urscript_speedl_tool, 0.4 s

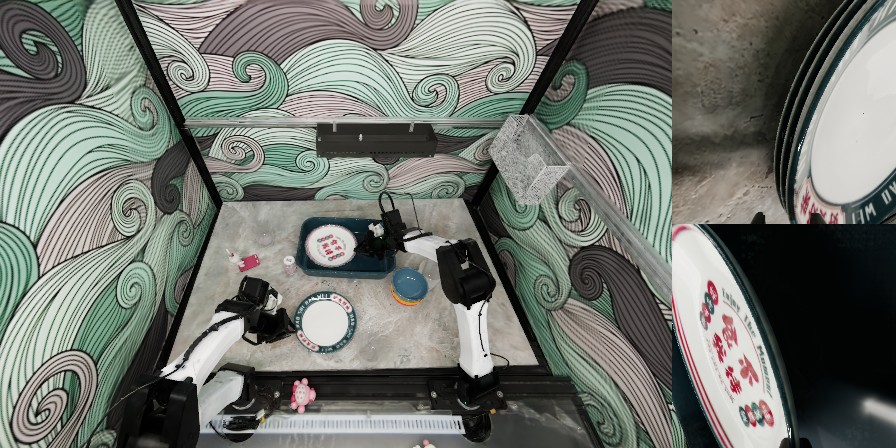R 78 835 579, -74 64 20, 61 77 -17, 4. L -135 832 281, 54 84 9, 81 -54 21, 24. Camera 884, 0 76 65, 100 0 0

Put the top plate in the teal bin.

speedl(in_tool([0.000, 0.017, 0.013, 0.00, 0.00, 0.00]), a=5) # right
rq_move(255) # right
speedl(in_tool([-0.002, 0.004, 0.019, 0.01, 0.00, 0.00]), a=5) # left
rq_move(188) # left
